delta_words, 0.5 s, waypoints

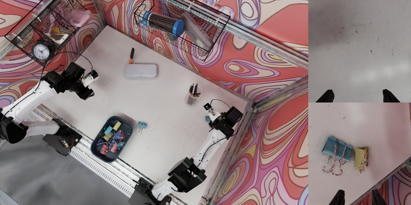R 352 930 196, 29 89 35, 75 -44 50, 31. L -360 901 356, 21 96 18, 68 -1 -73, 56. Camera 1037, 0 95 30, 100 0 0

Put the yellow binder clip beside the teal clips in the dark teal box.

R right 9 down 9 away 4 ccw 1 close 2 L right 1 away 1 tipaway 0 open 1
